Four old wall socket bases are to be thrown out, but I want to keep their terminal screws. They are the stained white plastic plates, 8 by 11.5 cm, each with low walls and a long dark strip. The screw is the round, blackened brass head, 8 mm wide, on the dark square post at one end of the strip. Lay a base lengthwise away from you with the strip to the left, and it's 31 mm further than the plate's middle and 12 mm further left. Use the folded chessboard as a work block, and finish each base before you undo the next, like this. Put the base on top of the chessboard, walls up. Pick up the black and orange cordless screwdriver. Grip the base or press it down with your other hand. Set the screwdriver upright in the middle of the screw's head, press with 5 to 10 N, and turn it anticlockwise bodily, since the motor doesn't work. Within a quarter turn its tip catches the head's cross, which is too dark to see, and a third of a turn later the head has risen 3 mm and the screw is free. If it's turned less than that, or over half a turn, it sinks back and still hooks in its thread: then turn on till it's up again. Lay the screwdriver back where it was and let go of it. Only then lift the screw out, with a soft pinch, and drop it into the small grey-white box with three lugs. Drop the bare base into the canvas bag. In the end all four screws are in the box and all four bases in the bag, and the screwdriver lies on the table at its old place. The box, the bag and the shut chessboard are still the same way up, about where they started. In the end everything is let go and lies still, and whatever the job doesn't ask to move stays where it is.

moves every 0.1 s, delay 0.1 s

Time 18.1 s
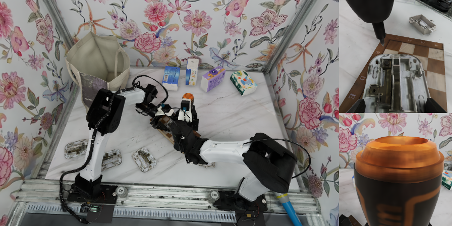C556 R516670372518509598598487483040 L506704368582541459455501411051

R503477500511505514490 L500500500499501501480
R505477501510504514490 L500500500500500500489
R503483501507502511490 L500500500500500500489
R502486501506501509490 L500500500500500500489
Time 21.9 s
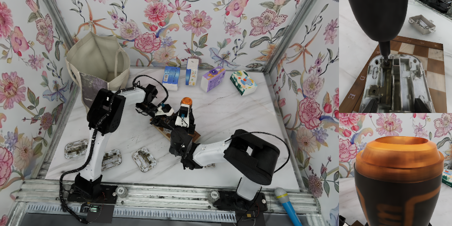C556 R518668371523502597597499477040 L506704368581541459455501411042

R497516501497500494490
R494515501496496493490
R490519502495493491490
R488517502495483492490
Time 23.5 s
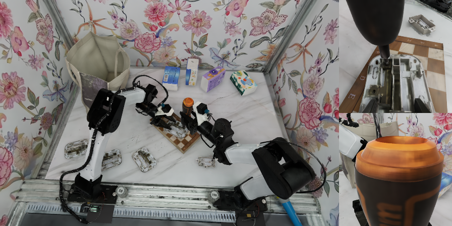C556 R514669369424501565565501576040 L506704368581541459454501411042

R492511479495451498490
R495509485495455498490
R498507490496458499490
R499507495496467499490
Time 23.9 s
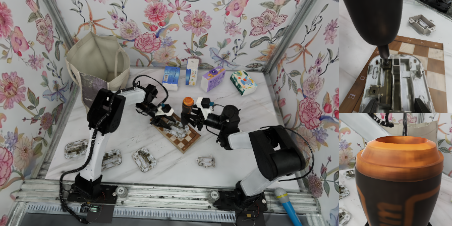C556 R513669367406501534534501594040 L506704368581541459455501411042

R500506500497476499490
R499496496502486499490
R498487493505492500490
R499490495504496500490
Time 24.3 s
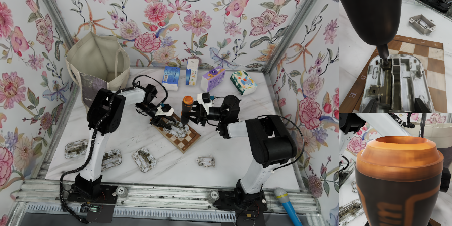C556 R513669367401501512512501599040 L506704368581541459455501411042

R500493498502497500490
R500493499502497500490
R500493499502497500490
R500493499502497500490
R500493499502497500490
R500493499502498500490
R500493500
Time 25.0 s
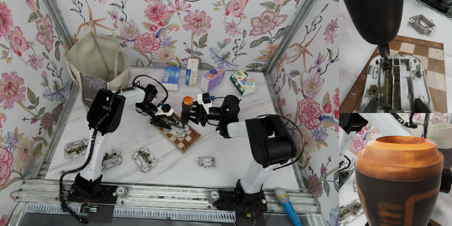C556 R513668366400501510510501600040 L506704368581541459455501411042

R501494501
R501495501
R501495500
R500495500
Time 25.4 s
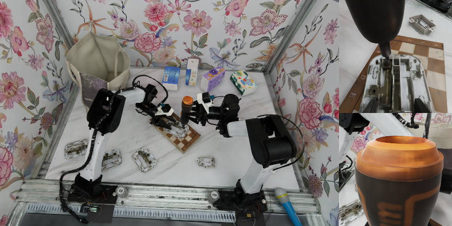C556 R513668366400501508508501600040 L506704368581541459455501411042

R500496500
hold
hold
hold
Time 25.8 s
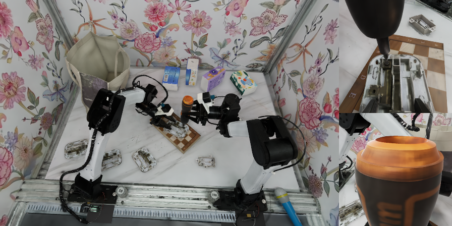C556 R513667366400501508508499600040 L506704368581541459455501411042

hold
R505490518501520500490
R510480535501540501490
R518479533502556503490
R523486524501564505490
R527497514498566507490
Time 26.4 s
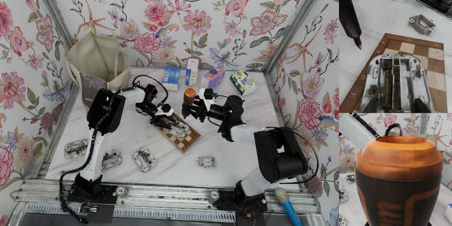C556 R514659371409497540540495591040 L506704368581541459455501411042

R532498513498568509490
R536500514497571509490
R539500513496574510490
R537510506495575507490
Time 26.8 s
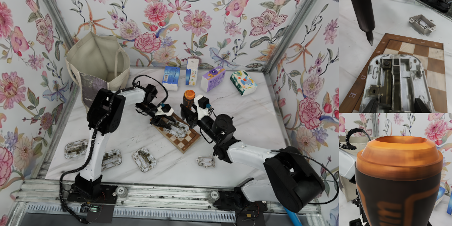C556 R515658371446495584584501554040 L506704368581541459455501411042

R535518498493576505490
R525521496494573502490
R515517493496570501490
R512512493499559502490
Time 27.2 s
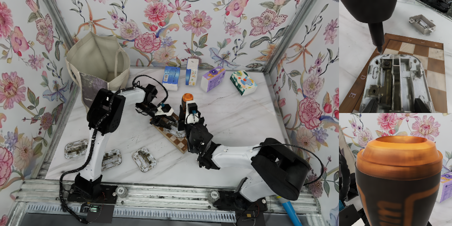C556 R516664372490502600600500510040 L506704368581541459455501411042

R512511494500547502490
R520508495501531502490
R521506496501520502490
R514505496500511501490
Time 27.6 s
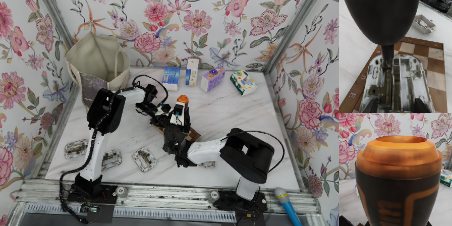C556 R515665371530501596596499470040 L506704368581541459455501411042

R507507498500506501490
R503507499500503500490
R501507500
R500507500
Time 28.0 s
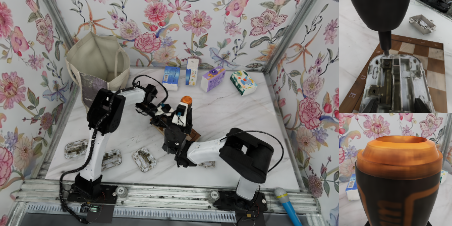C556 R518665370536501593593501464040 L506704368581541459455501411042

R500507501
R500504500
R500502500
hold
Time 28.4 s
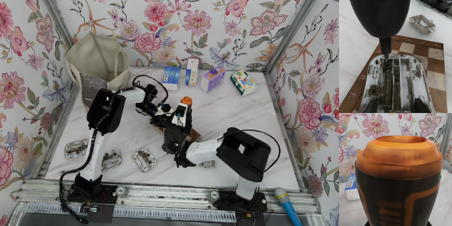C556 R518666370537501593593501463040 L506704368581541459455501411042

R500502500
R500502500
R500502500
R501502500
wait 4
R501503500
R502505499499500498490
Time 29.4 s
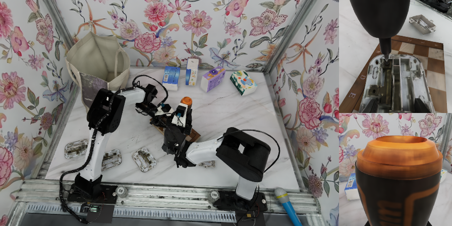C556 R518667370537501593593501463040 L506704368581541459455501411042

R501504500
R501503500
hold
hold
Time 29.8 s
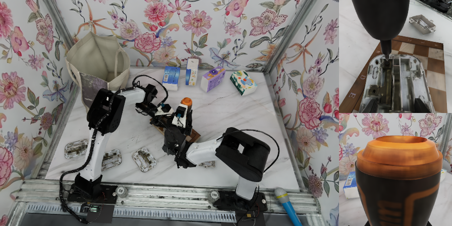C556 R518668370537501593593499463040 L506704368581541459455501411042

hold
R500499501
R499498501
R499499501
R499498501
R499498501
R499499501
R499499501
R499499501
R499498501
R499498501
R499498501
R498498501
R498497501
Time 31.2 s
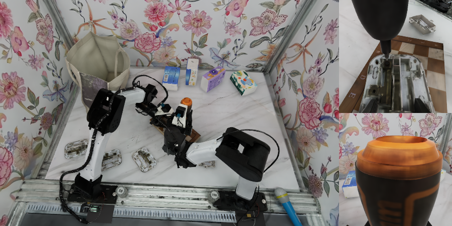C556 R519668370537501593593498463040 L506704368581541459455501411042

R498497501
R499498500
hold
hold
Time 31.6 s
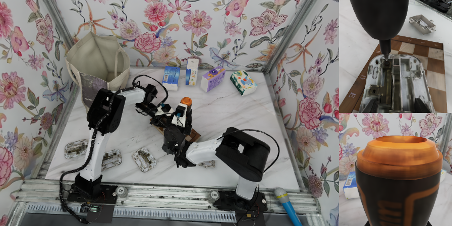C556 R518667370537501593593499463040 L506704368581541459455501411042

hold
R499505500
R497510501499500498490
R497514501498501496490
R497516501498501495490
R495514501497498496490
R493516501497494496490
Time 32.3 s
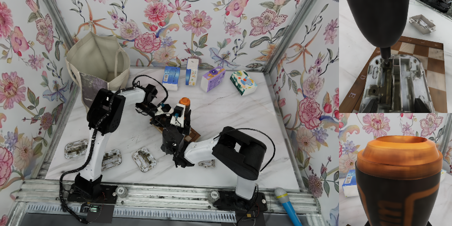C556 R517669371538501593593496462040 L506704368581541459455501411042

R493517500496484496490
R494518499496474497490
R491521496495462497490
R489525493493456497490
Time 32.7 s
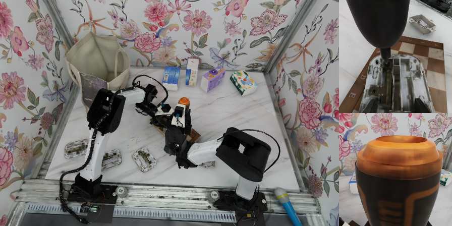C556 R516669371521502598598496479040 L506704368581541459455501411042

R486528490491452496490
R484532487490450495490
R483533482489449495490
R482535478488448495490
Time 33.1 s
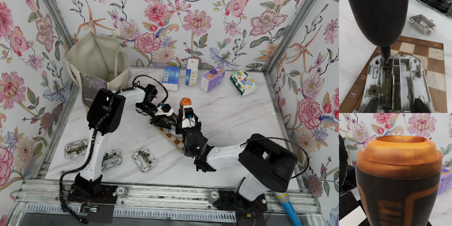C556 R515669370483502599599497517040 L506704368581541459455501411042

R483533475489447496490
R484530471489447498490
R484526472490447499490
R485521473491447500490
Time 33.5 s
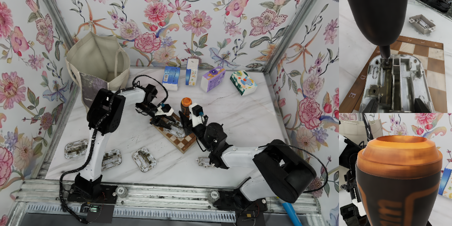C556 R514669369438503579579499562040 L506704368581541459455501411042

R489519479491452500490
R493515486491457500490
R496513491493467500490
R499510495495475500490
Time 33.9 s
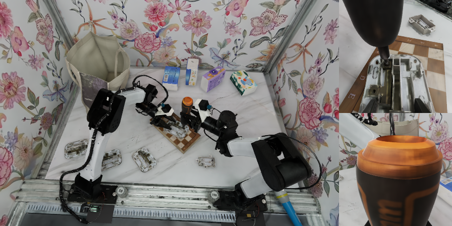C556 R513669369413503548549502587040 L506704368581541459455501411042

R498497494501485500490
R497484493506492502490
R498487495506496501490
R498490496504497501490
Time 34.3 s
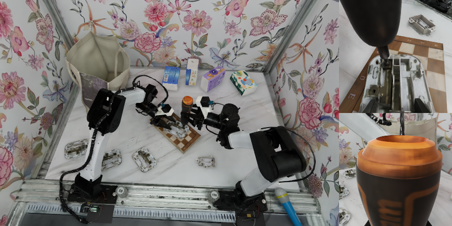C556 R513669368408503539539502592040 L506704368581541459455501411042

R499490497504498501490
R499490497504499501490
R499490498504499502490
R499490498504499502490
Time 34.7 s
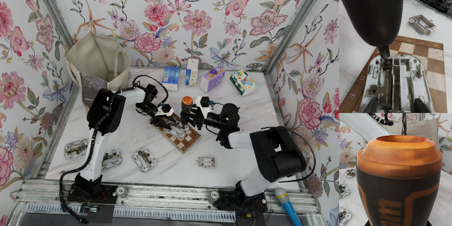C556 R513669368408503538538502592040 L506704368581541459455501411042

R499490498504499502490
R499490498504499502490
R499490498504499502490
R499491498504499501490
R500492499504500501490
R500492499503500501490
R500493499503500501490
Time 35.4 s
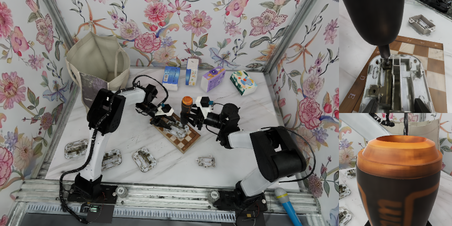C556 R513669367407502537537501593040 L506704368581541459455501411042

R500493499
R501496500
hold
R500502501
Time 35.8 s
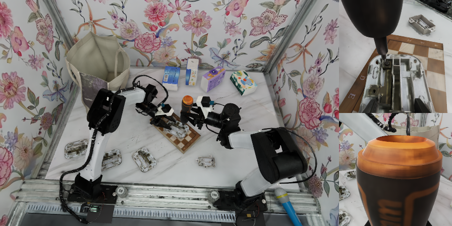C556 R513666367407500537537498593040 L506704368581541459455501411042

R500503501
R500503501
R500503501
R500503501
R500503501
R500503501
R500502501
R500502501
R514496515498522500490
R528489528498543501490
R534484523500558504490
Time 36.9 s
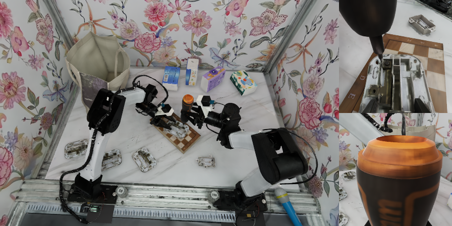C556 R515664370413500550550499587040 L506704368581541459455501411042

R533486511501564506490
R531498506498566507490
R534507507495570507490
R537516505493573504490
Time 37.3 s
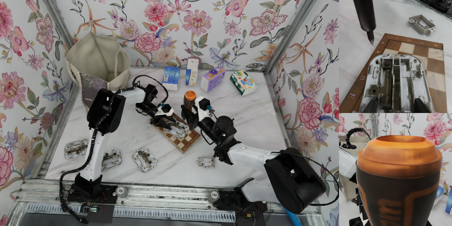C556 R515658370441494581581500559040 L506704368581541459455501411042

R537521498492575502490
R525521495494573500490
R516515493497570500490
R512509494499559501490
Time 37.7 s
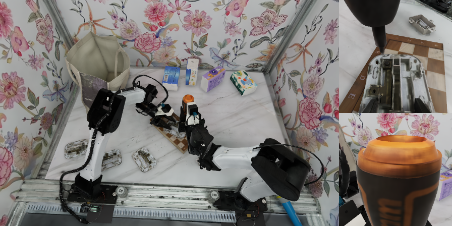C556 R516665371498502600600500502040 L506704368581541459455501411042

R512508494500546501490
R520505494500531500490
R521504496500520500490
R515506496499511498490
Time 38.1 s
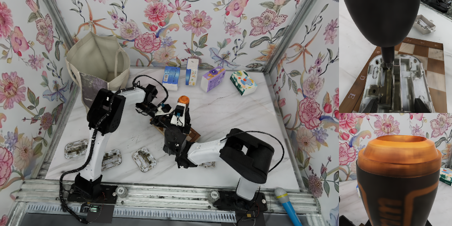C556 R516665370532501595595503468040 L506704368581541459455501411042

R508507498499506497490
R504508499498503496490
R502508499498502496490
R500508500498501496490
